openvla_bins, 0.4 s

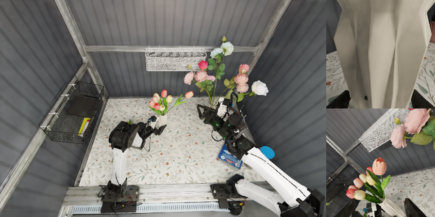R 202 -6 685, -47 -67 57, 70 12 71, 62. L -13 102 966, 76 -44 48, 65 58 -49, 77. Camera 887, 0 -64 -77

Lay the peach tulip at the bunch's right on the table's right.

129 127 128 128 128 129 170 128 128 128 128 127 128 207
